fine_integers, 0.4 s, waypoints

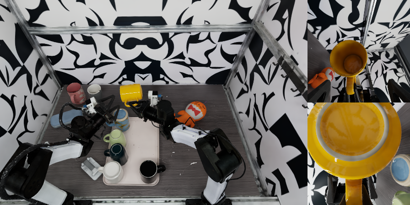R 392 34 239, 50 87 -3, 11 -10 -99, 14. L 395 109 252, 77 -61 17, -17 7 98, 93. Camera -118 -64 897, 62 -1 -78, -1 -100 0
39176,3408,23916,-15996,3012,-5177,1384,39520,10946,25220,13149,5946,7837,9289

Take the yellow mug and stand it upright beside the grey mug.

38990,3300,25127,-15729,2740,-5461,0,39517,10947,25215,13150,5947,7837,9400
